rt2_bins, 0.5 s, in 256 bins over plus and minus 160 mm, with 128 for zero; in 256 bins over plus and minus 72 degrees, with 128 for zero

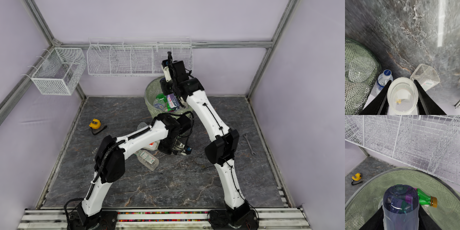R 537 -14 302, 72 38 -58, 45 -89 -2, 44. L 296 -10 100, 16 12 -98, -93 35 -11, 39. Camera -121 -40 885, 62 0 -78, -1 -100 0

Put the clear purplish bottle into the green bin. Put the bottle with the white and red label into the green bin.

0 121 128 93 127 134 126 147 128 127 127 128 128 128 160
